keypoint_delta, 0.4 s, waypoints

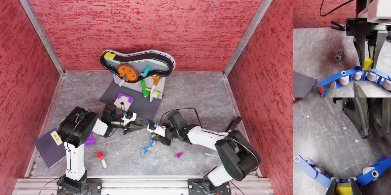R 67 904 371, -70 70 12, 16 0 99, 18. L -7 886 426, 99 16 -4, -4 -2 -100, 26. Camera 962, 2 82 57, 100 -3 0

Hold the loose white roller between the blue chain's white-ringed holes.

R499500501504501518498501483 L500500500500500505500500496
